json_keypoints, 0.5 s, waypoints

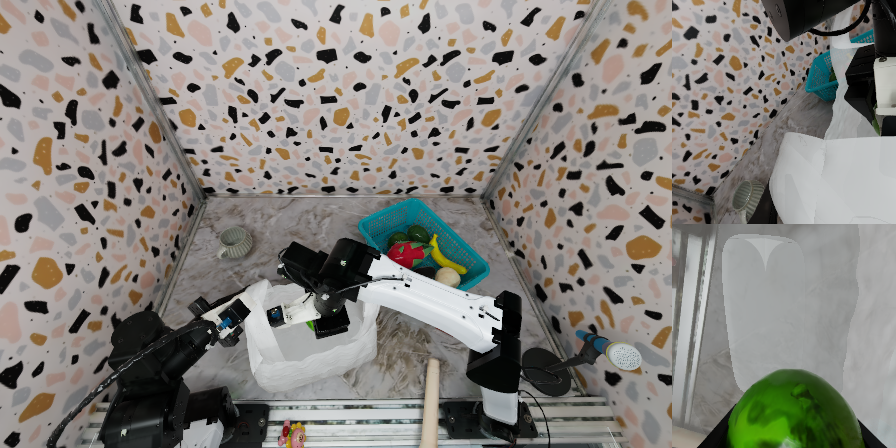R 176 82 198, 6 18 -98, 96 27 11, 65. L 188 224 296, 82 -54 -19, -54 -62 -57, 7. Camera -54 60 794, 64 -2 -77, -1 -100 1
{"right": {"points": [168.7, 61.1, 315.5, 135.3, 70.7, 193.0, 216.9, 94.0, 202.3]}, "left": {"points": [89.9, 288.4, 318.2, 181.1, 215.3, 288.0, 195.8, 232.2, 303.6]}}

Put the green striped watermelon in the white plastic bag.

{"right": {"points": [171.3, 71.5, 243.7, 157.5, 48.6, 121.0, 226.9, 73.2, 131.1]}, "left": {"points": [89.3, 287.3, 322.0, 182.9, 216.1, 295.9, 193.3, 228.4, 307.7]}}
